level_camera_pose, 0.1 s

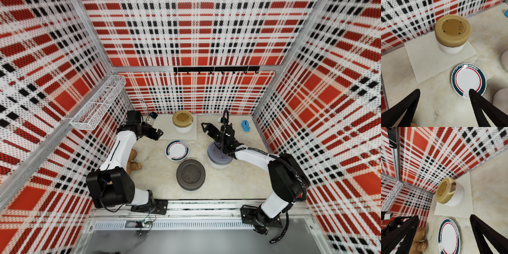R 105 594 489, -52 25 81, 60 79 14, 92. L -227 586 456, 32 75 58, 87 0 -49, 91. Camera 796, 0 77 64, 100 1 0
R526649372448525581560579514092 L443647364532575558587500451091

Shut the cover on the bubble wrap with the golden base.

done
